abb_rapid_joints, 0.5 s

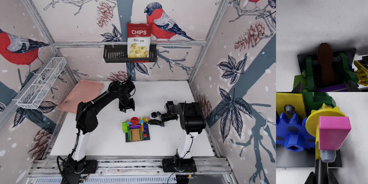R joints 1 111 53 -34 -57 -96, 282 -154 34, -5 85 -53, 100 8 5, 16. L joints -37 127 120 -79 13 -41, 332 5 128, -9 -22 -97, 8 -97 21, 60. Camera -127 -58 881, 64 0 -77, -1 -100 -1
T_ROB_R: MoveAbsJ [1.3,111.2,52.8,-33.8,-57.0,-96.1], vmax, fine, tool0;
T_ROB_R: g_MoveTo 16.3;
T_ROB_L: MoveAbsJ [-36.8,127.4,120.3,-78.9,13.5,-41.4], vmax, fine, tool0;
T_ROB_L: g_MoveTo 59.8;

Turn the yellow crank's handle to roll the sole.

T_ROB_R: MoveAbsJ [1.8,114.8,58.7,-37.9,-56.7,-95.8], vmax, fine, tool0;
T_ROB_R: g_MoveTo 0.0;
T_ROB_L: g_MoveTo 60.1;
